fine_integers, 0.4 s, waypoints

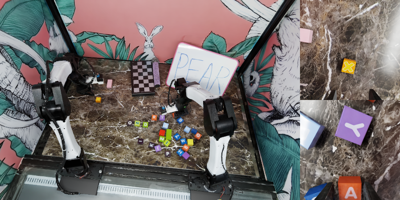R 346 -132 25, -7 19 -98, 93 37 0, 39. L 398 345 109, 8 -33 -94, -97 -26 1, 40. Camera -140 -20 920, 54 4 -84, 10 -100 2
34644,-13233,2463,-16699,-24495,-1780,3858,39815,34519,10934,23003,-17583,4037,3988

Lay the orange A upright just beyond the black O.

34838,-13133,2171,-16784,-24362,-1673,3395,39737,34441,10847,23041,-17623,3999,4036
